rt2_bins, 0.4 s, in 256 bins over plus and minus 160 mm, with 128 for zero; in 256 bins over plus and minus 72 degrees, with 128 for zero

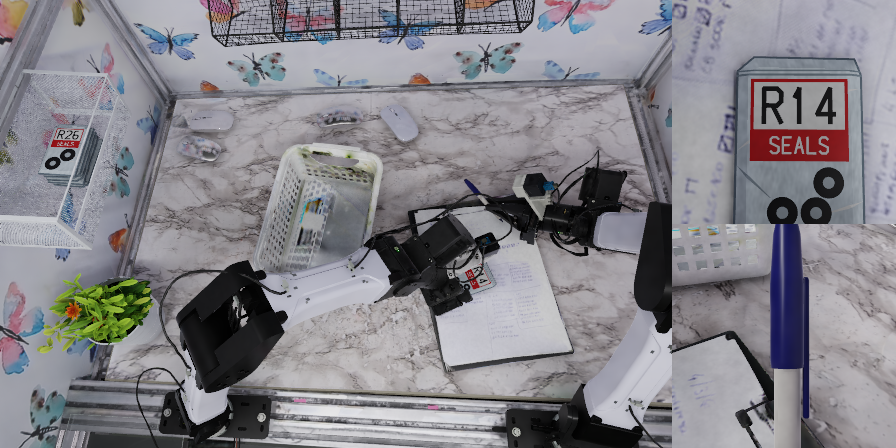R 400 -209 60, 34 91 -25, 93 -36 -1, 7. L 254 -122 65, 20 -49 -85, -93 -37 0, 85. Camera 0 -5 854, 41 12 -90, 5 -99 -11

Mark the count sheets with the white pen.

0 125 122 126 128 129 128 255 129 122 106 128 128 128 22
